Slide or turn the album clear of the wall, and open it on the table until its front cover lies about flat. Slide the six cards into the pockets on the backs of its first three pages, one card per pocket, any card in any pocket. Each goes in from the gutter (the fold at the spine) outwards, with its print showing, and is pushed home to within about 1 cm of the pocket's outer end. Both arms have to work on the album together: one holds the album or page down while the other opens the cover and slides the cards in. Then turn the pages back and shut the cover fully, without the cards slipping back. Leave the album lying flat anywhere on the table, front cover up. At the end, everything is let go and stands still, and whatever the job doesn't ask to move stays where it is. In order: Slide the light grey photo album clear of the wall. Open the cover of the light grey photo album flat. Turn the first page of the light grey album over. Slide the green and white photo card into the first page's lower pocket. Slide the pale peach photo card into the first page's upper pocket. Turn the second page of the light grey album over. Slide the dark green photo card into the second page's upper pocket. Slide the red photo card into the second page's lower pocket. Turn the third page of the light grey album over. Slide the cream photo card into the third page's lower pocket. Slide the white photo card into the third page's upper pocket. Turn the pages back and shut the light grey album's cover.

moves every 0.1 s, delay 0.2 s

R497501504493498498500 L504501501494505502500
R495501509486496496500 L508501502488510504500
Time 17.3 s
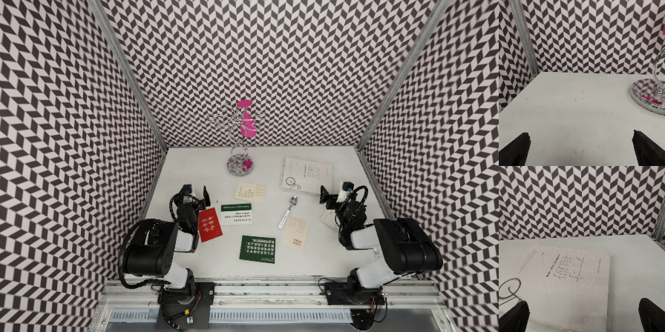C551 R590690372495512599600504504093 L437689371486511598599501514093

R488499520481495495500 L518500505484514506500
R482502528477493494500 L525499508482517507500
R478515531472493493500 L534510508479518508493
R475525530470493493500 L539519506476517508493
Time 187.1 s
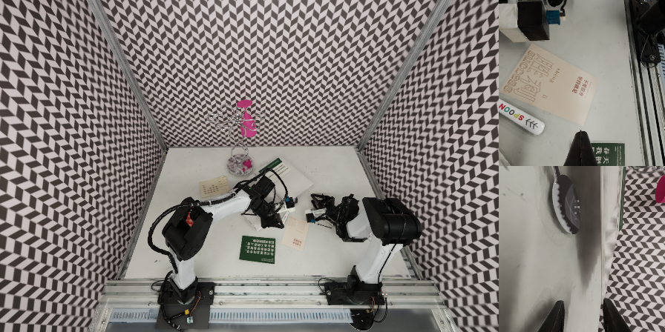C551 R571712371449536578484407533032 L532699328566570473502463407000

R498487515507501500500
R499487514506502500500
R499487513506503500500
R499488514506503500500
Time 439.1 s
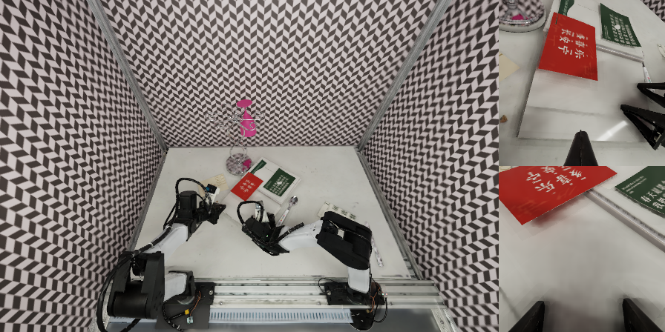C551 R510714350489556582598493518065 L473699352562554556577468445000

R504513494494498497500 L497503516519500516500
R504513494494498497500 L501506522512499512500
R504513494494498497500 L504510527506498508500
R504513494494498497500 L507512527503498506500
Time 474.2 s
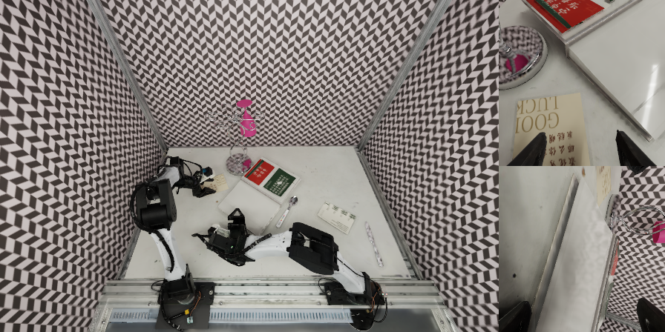C551 R486708345500543590497410543090 L456705383576560524526506404064

R500496505
R498493508500502503500
R497490511501503504500
R495485514501503505500
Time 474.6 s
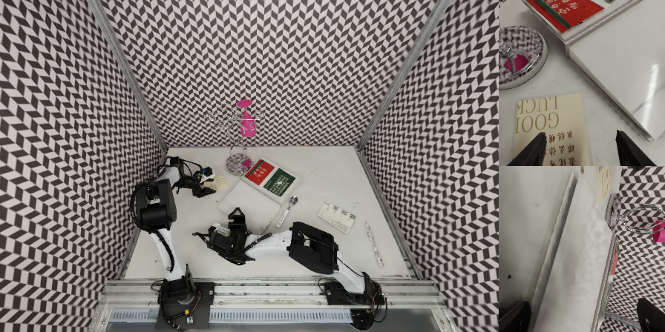C551 R486708345501543590498410543090 L456705383576560524526506404064

R496483516501504506500
R496467510507500501500
R496452505513496496500
R499442502518497496500
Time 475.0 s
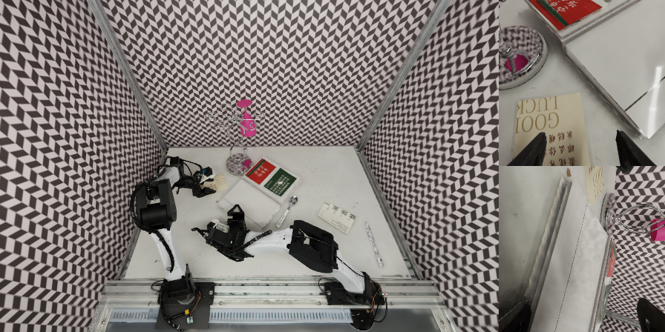C551 R485706348501542591501409542090 L456705383576560524526506404064

R504431503522499499500
R502436504518501504500
R501448504513502506500
R500462503508502506500
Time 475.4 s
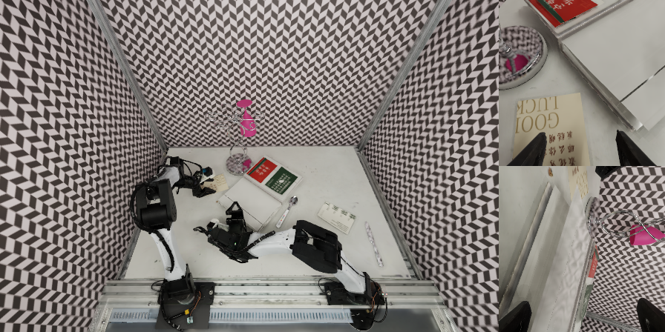C551 R485699349499531595491405531090 L456705383576560524526506404064

R501472502505502505500
R502475501503501505500
R502477500503501506500
R501479500502501506500
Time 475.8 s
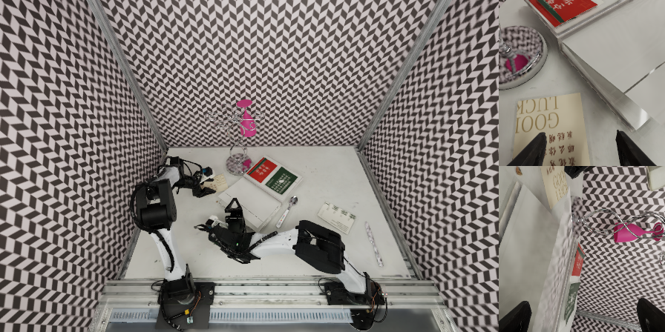C551 R485693350500524597492403524090 L456705383576560524526506404064

R500485500502501505500
R499494500
hold
hold
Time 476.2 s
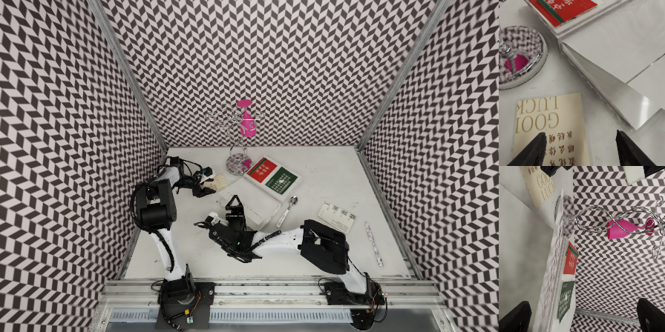C551 R485687350500521598496402521090 L456705383576560524526506404064

R499502500
R499502500
hold
R499502500
hold
R499502500
hold
R499502500
R502492502503501500500
R505482504507504499500
R509476506510504499500
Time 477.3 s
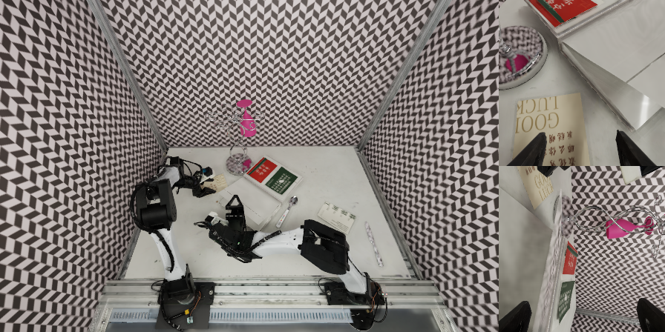C551 R485687350500521598497402521090 L456705383576560524526506404064

R513472508511503498500
R515471509512503498500
R517465511512503499500
R523460519513504500500
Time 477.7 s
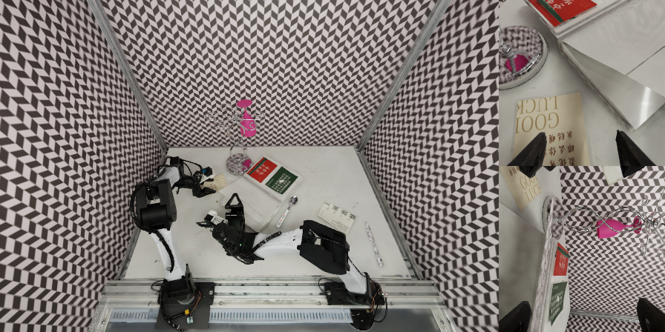C551 R485683351500513599497401513090 L456705383576560524526506404064

R529458526512504500500
R526464524510503500500
R527469527506501499500 L511500505500502500500
R526475528502500499500 L522500509499504500500
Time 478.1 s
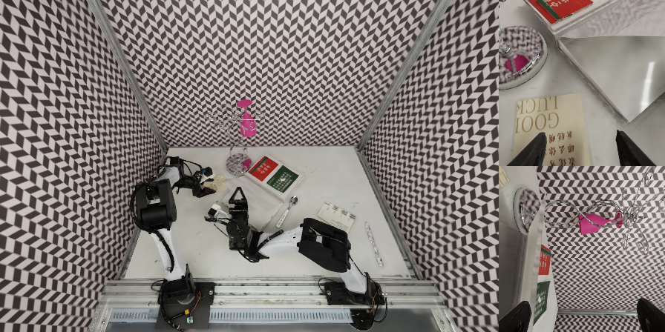C551 R490674355502502600498400502090 L456705383576560524526506404064

R523482527 L524500511500504500500
R523489531495499497500 L530501503
R522499533490498495500 L530502493
R522502535486496495500 L529505487
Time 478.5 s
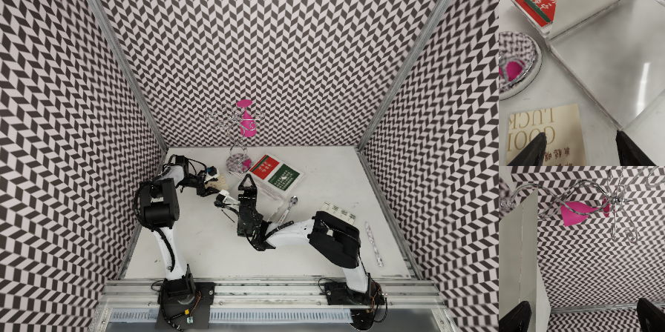C551 R499664364505498600502400498090 L462706384577560520522504403064

R522501536484495496500 L530499488504498501500
R514502527486495497500 L520489500508498502500
R512505526485495498500 L517490504509497501500
R513509527483495498500 L517495503509497501500
